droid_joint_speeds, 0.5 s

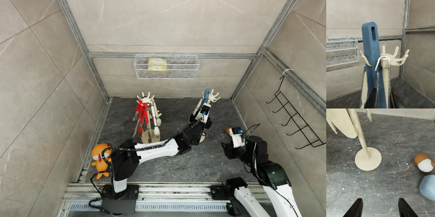R joints 10 31 47 -57 0 -1, 193 -271 234, 76 13 -64, 18 -98 1, 50. L joints -66 105 80 35 -40 8, 317 -143 371, 89 -43 14, -44 -90 -1, 18. Camera -114 72 885, 64 0 -77, 1 -100 1

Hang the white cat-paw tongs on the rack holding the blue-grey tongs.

[0.00, 0.00, 0.00, 0.00, 0.00, 0.00, 0.47, 0.00, 0.00, 0.01, -0.02, -0.01, -0.01, 1.00]
